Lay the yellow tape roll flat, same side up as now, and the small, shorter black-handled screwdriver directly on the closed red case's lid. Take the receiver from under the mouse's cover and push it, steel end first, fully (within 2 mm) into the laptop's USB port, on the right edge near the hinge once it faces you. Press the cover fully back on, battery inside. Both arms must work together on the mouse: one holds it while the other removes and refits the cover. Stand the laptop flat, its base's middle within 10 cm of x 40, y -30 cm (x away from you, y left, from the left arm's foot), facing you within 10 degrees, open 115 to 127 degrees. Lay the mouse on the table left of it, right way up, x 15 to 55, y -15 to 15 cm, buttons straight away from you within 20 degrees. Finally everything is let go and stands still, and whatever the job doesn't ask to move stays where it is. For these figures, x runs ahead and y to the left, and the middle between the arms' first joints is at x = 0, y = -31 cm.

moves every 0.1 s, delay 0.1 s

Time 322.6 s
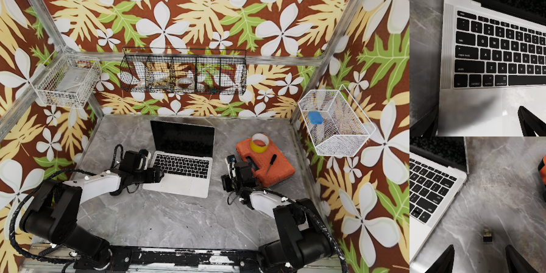C551 R527709359474570566594503534058 L441714362533583545594468489094

R511509499502499496493
R509508498500500497493
R506507498499501497493
R506507498498501498493
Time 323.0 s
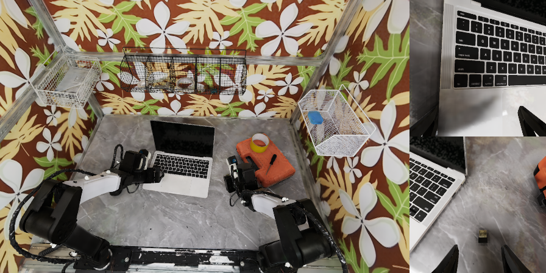C551 R529709360473568569593500536050 L441714362533583545594468489094

R507508498497502498493
R507509497496502498493
R506509497496502498493
R505507497497502498494
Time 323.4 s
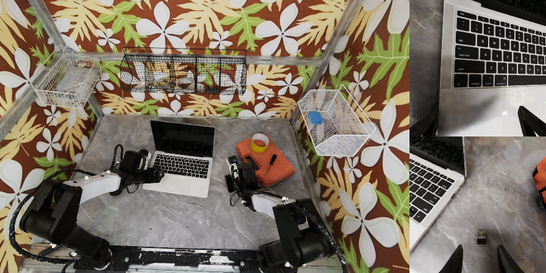C551 R529710360473568569593500536038 L441714362533583545594468489094

R504506497497501498500
R504504497498501498500
R503503498
R502502499
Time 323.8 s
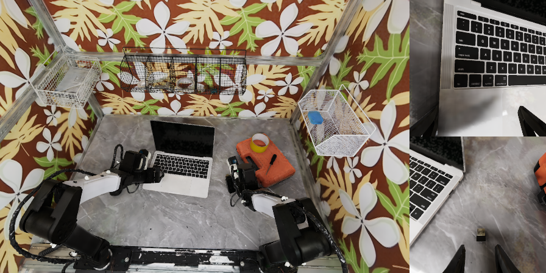C551 R530711359474569567593500536036 L441714362533583545594468489094

hold
hold
hold
hold
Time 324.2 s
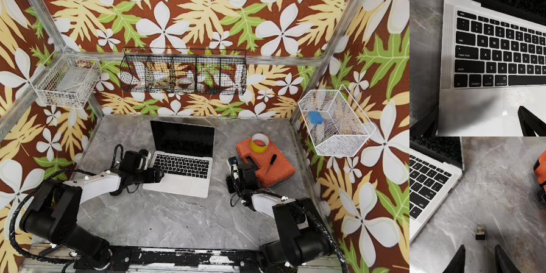C551 R530711359475570567594500535036 L441714362533583545594468489094

R499505502500500500495
R498509504500500500495
R498509505500500501493
R497505507502500501493
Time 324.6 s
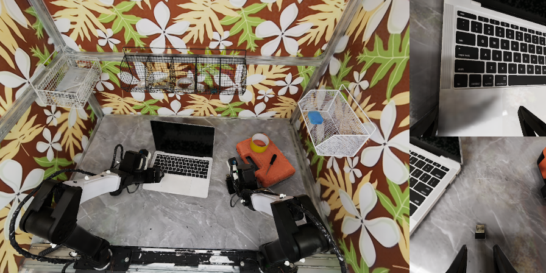C551 R530715358476573564594500535029 L441714362533583545594468489094

R496500509504500502495
R496500510504499502500
R497499509504499502500
R496499509504500502500
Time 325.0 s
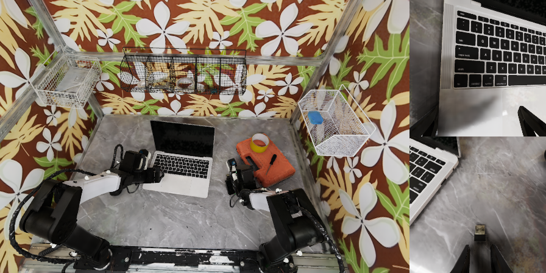C551 R530717359476573564594500535025 L441714362533583545594468489094

R496499509504500502500
R496498508504499502500
R496497506503500502500
R496497504
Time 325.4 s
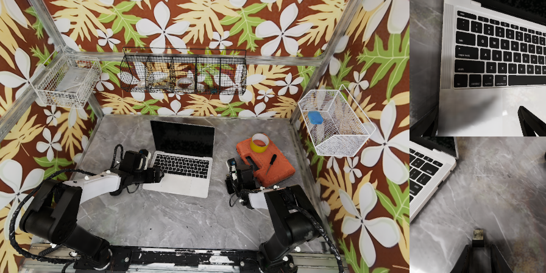C551 R530718361476571566594500535025 L441714362533583545594468489094

R497497503
R498497503
R497497503
R497497503
R498497503
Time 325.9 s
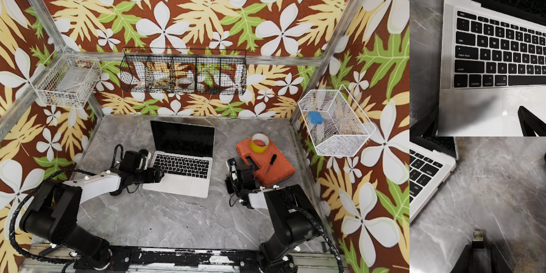C551 R530718361476571566594499535025 L441714362533583545594468489094

R499497503
R499497502
R499498502
R499498502
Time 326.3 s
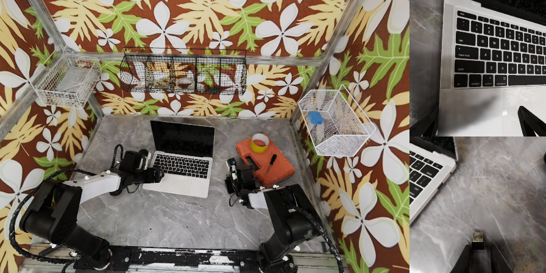C551 R530718361476571567594500535025 L441714362533583545594468489094

R500498501
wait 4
R498499500
R497499500
R497499500
R498499501
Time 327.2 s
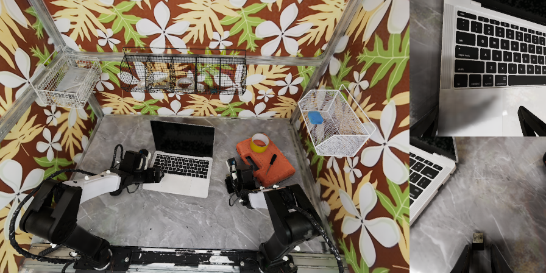C551 R530718362475570567594500534025 L441714362533583545594468489094

R498499501501499500494
R498499501501499499494
R498499501501499499489
R498500500500499499490
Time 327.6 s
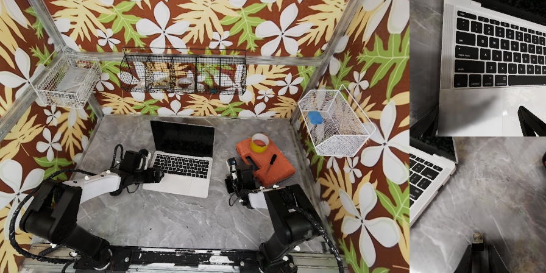C551 R530718362475570567594500534018 L441714362533583545594468489094

R499500500500500499492
R500500500500500500493
R500500500500500500495
R501500500500500500495
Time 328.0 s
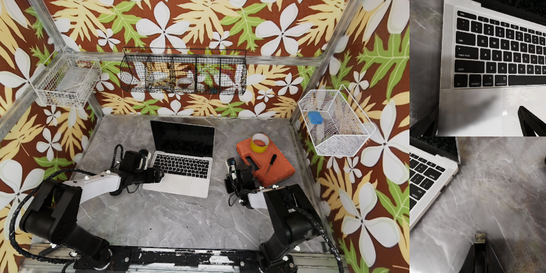C551 R529718362475570567594500535013 L441714362533583545594468489094

R501500500500500500504
hold
hold
hold
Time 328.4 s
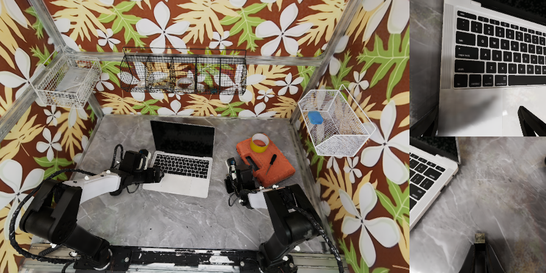C551 R529718362475570567594500535013 L441714362533583545594468489094

R497487506500495499500
R494474511499491499500
R492475513499484498500
R491482509498478499500
R492498501495474498500
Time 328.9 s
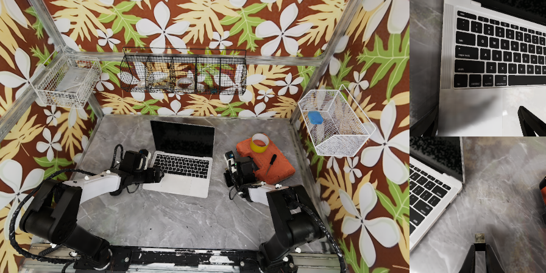C551 R528709369469568567590497544013 L441714362533583545594468489094

R490508497492472497500
R487512496492471497500
R486510496492470498500
R487509495493470498500
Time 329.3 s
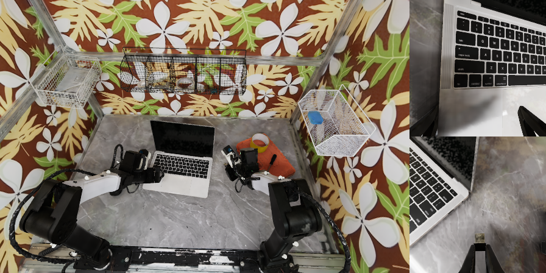C551 R526709373459571557579496562013 L441714362533583545594468489094

R488508495493470499500
R488508494493470499500
R488508492492470499500
R488510489492475500500
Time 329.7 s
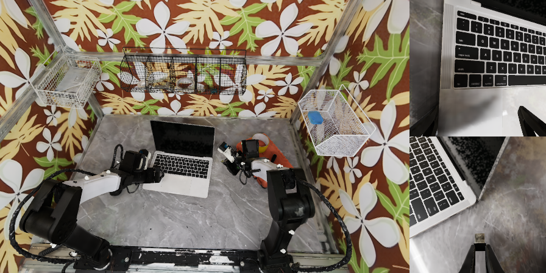C551 R524709378448573544560494580013 L441714362533583545594468489094

R488512485492480501500
R489514482491485501500
R490514484492488502500
R490511488493490502500
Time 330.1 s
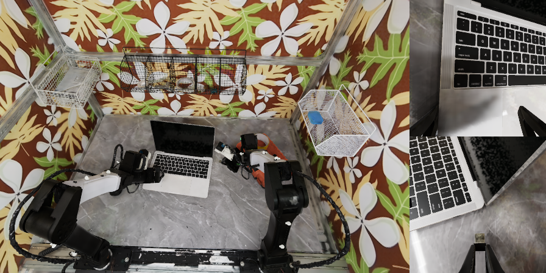C551 R522712379443575533545495589013 L441714362533583545594468489094

R491509489493491502500
R491507489494492502500
R492506488494494503500
R493505486494495503500
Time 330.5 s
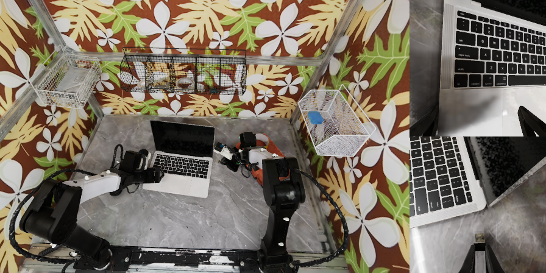C551 R521713380442576529539495592013 L441714362533583545594468489094

R493504486493496503500
R493504487493497503500
R493504487493497503500
R494504488494498503500
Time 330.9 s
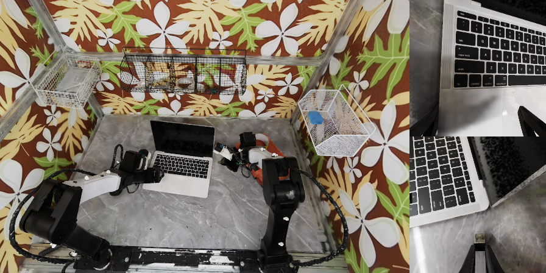C551 R521714379441576527538497592013 L441714362533583545594468489094

R496502492496499502500
R498501496
R500501498
hold
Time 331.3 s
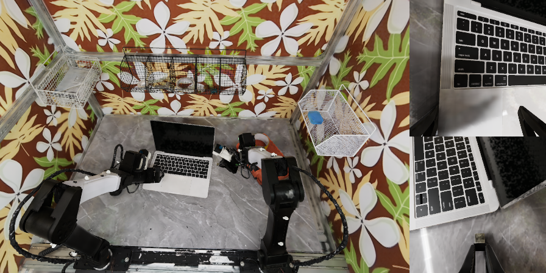C551 R519714377439576523537501593013 L441714362533583545594468489094

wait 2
R497503498501500500500
R494505497
R492506496
R493503499
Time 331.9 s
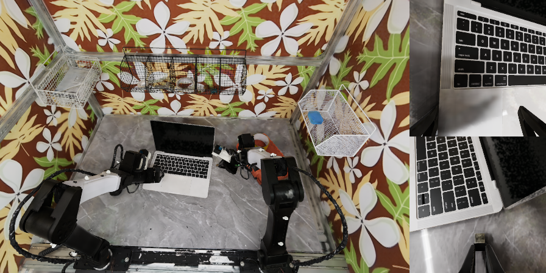C551 R518715375439576522536502593013 L441714362533583545594468489094

R495502501502501501500
R495503502503501501500
R494504501503501501500
R493504500
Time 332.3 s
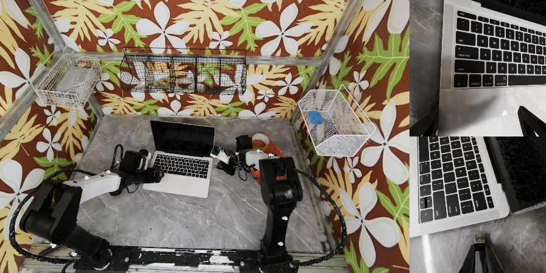C551 R516716374438575522535501594013 L441714362533583545594468489094

R495502502
R498501503
R500500503
R500501503
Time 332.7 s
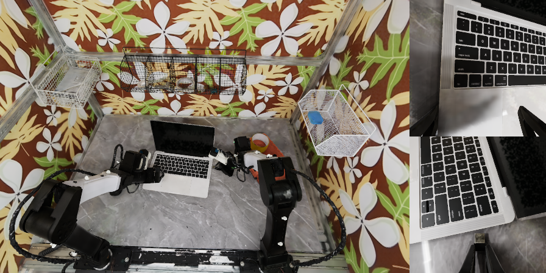C551 R514717374438575523535500594013 L441714362533583545594468489094

R501501502
R501501502
hold
hold
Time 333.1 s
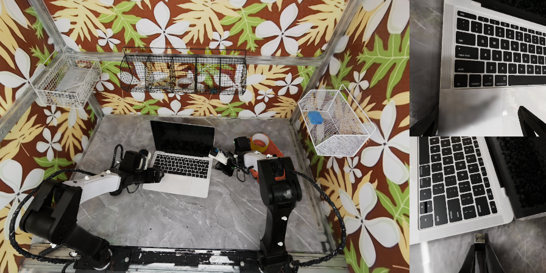C551 R514717375437574524535500593013 L441714362533583545594468489094

hold
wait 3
R499501500
R498501500
R497501500
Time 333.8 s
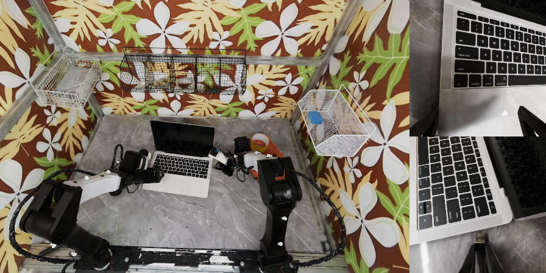C551 R514717375437574524536500593013 L441714362533583545594468489094

R497501500
R498500500
hold
R499499500
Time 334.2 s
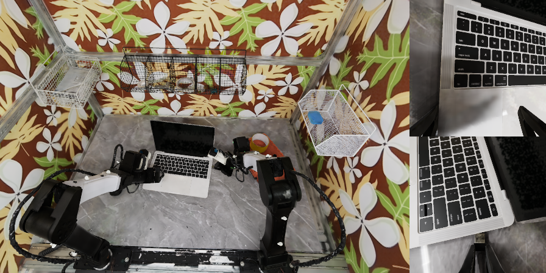C551 R513717375438574524536500593013 L441714362533583545594468489094

R499498500
R498498500
R498497500
R498497500
R498497500
R498497500
R498497500
R498497500
R498497500
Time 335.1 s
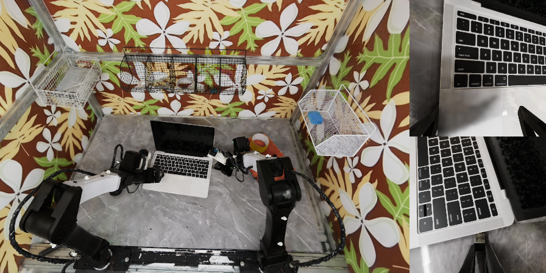C551 R513717375438575524536500593013 L441714362533583545594468489094

R498497500
R499497500
R499497500
R499497500
R499497500
R499497500
R499497500
R499497500
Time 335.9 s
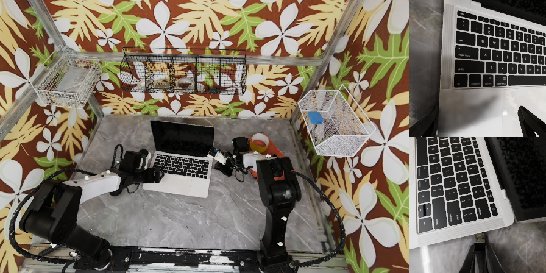C551 R513717375439575524536500593013 L441714362533583545594468489094

R499497500
R499497500
R499497500
R499497500
R499497500
R499497500
R499497500
R499498501
R499498501
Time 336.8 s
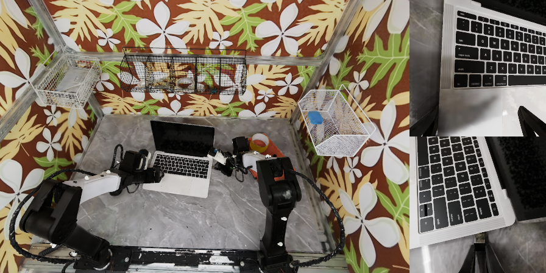C551 R513716374439575524536500593013 L441714362533583545594468489094

R499498501
R499498501
R499498501
R499498501
R499498501
R499497501
R499497501
R499497501
R499497501
R499498501
R499498501
R499498501
R500498502
R500498502
R500498502
R499498501
R499498501
R499499501
R500499501
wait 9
R500499501
R500498501
hold
hold
hold
hold
hold
hold
hold
hold
R500500501501498501500
R500501501502497502500
R500502500502495504500
R500503499501494505500
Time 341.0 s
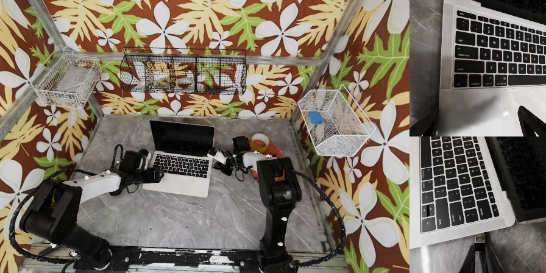C551 R513715375437574524534499594013 L440714362533583545594468489094

R500505499501494506500
R499508499501494506500
R500512497500494506500
R500515497499494506500
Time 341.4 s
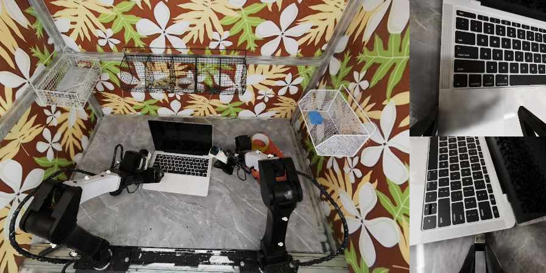C551 R513713375432569523530497595013 L440714362533583545594468489094

R499518497498494506500
R499519498498493506500
R499519498498493506500
R499517497498493506500
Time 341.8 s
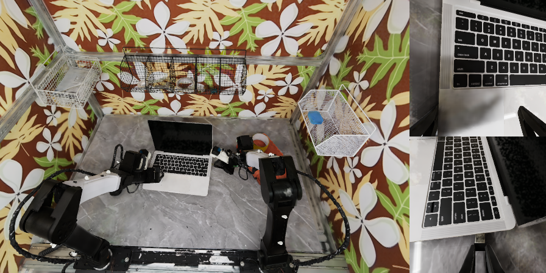C551 R513713376427565521525496597013 L440714362533583545594468489094

R499518495497493506500
R499519494496493506500
R497520493495495504500
R496520491494496503500
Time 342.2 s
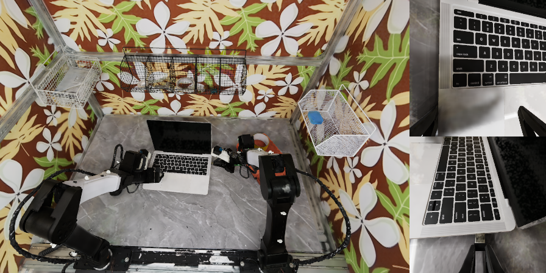C551 R512713378423561519520494598013 L440714362533583545594469489094

R495519490493498502500
R494519491493498502500
R493520490493498502500
R492520491493498503500
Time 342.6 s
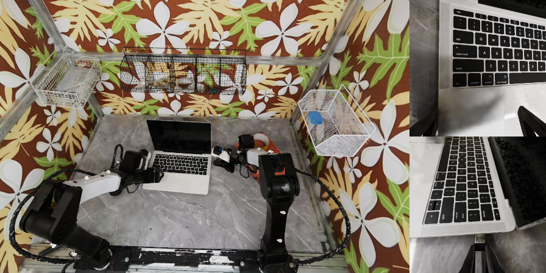C551 R512714378422560519519493598013 L440714362533583545594469489094

R492519490493498503500
R492519490493498503500
R492517490493498502500
R492518490493498502500
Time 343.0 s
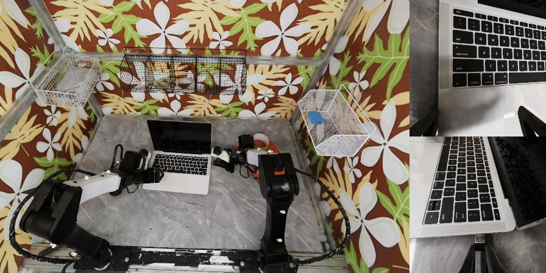C551 R512714378422560519519494598013 L440714362533583545594469489094

R492517490493498502500
R492515490494498502500
R493509490495498502500
R493506490496498502500
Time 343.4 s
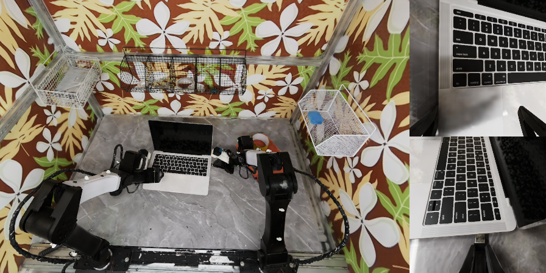C551 R512717378422560518519496598013 L440714362533583545594469490094

R493506490496498502500
R494506491497498502500
R495506491497498501500
R496505492497498500500
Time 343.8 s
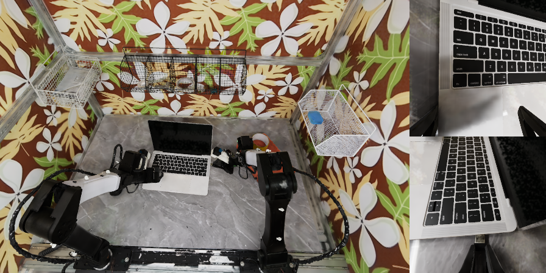C551 R511717378421559517519497598013 L440714362532583545594469490094

R496505491497498500500
R497505492497498500500
R497505493497497500500
R498504495497496500500
R499503496497496500500
R500503497497495499500
R501502498498496498500
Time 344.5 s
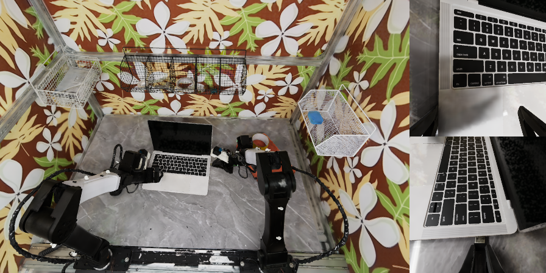C551 R511717379420558514516498599013 L440714362532583545594469490094

R503502500498496498500
R504502499499497498500
R504502499499498498500
R504502498
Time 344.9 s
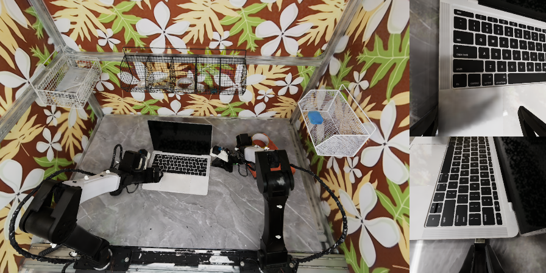C551 R510717379420558511513499599013 L439714362532583545594469490094

R504502498
R505502498
R505502498
R504502498
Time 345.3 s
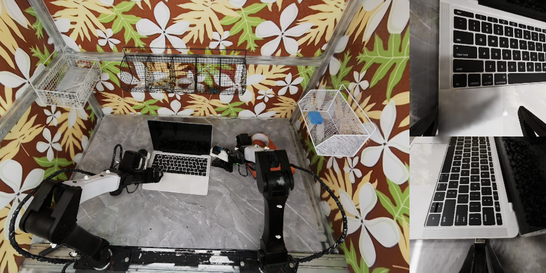C551 R510717379420558511512499599013 L439714362532583545594469490094

R504502499
R504502499
R504502500
R504501500
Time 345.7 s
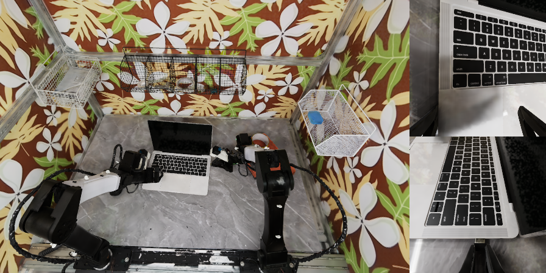C551 R510717379420559510512498599013 L439714362532583545594469490094

R503503500
R502504501
R501504501
R500504502
R499504502
R498504502
R497505502
R496505502
R496505501
R496505501
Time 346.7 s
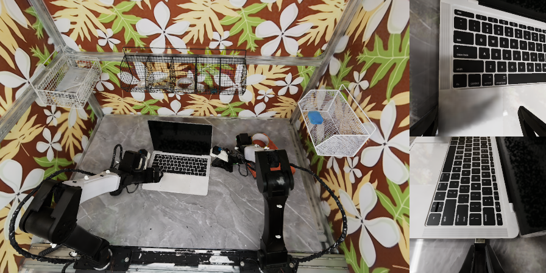C551 R510717379420559510512499599013 L440714362532583545594469490094

R496505501
R496505501
R496505501
R496505501
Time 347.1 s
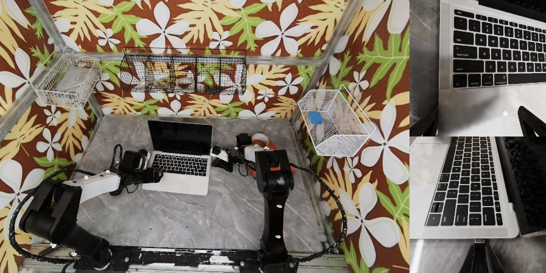C551 R510717379420559510512500599013 L440714362532583545594469490094

R497505501
R497505501
R497505501
R497505501
R496504500
R496504500501500496500
R496504500501500495500
R495503500501500494500
R495504500501500492500
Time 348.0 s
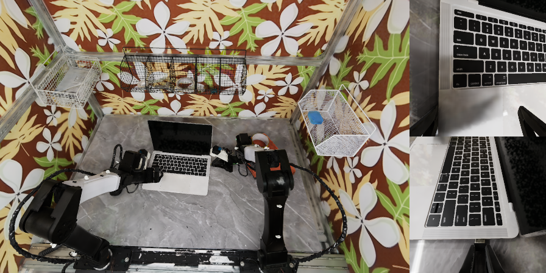C551 R510717379420559510513501599013 L440714362532583545594469490094

R495503500501500492500
R495504500501500492500
R495504500502500493500
R495504500502500494500
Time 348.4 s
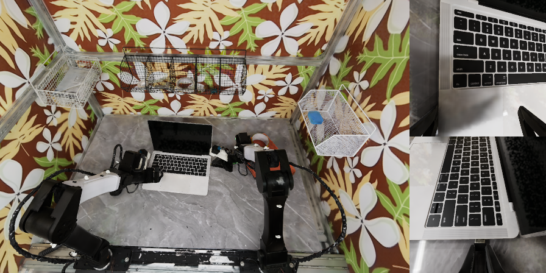C551 R510717379421560509513502599013 L440714362532583545594469490094

R495504500502500494500
R495504500502500494500
R495504500503500494500
R495504500503499494500
R495504500503499494500
R495504500503499494500
R495504500503499494500
R495504500503499494500
R496504500503499494500
R496503500503499495500
R496503500503499496500
R495503500503499497500
R495502500503499497500
R495502500503499498500
R495502500503499499500
R495502500503499498500
R495502500503499498500
R495502500503499498500
R495502500503499498500
R495502500503499498500
R495502500503499498500
R495502500503499498500
R495502500503499498500
R495502500503499498500
R495502500503499498500
R495502500503499498500
R495502500503499498500
R495502500503499500500
R495503500503499502500
R495503500503499504500
R495503500504499505500
